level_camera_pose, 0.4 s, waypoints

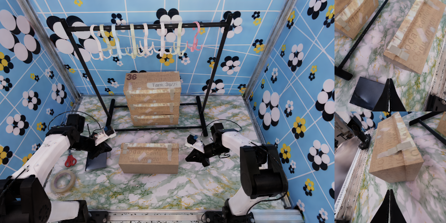R 93 777 353, -82 56 -10, 8 29 95, 0. L -274 732 382, 56 81 21, 46 -9 -88, 0. Camera 879, -1 77 64, 100 1 0
R523694338418556490508529595000 L431683346556581521546491412000

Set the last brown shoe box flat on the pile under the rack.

R523698343419558503505502600000 L433694346573568506510497401000
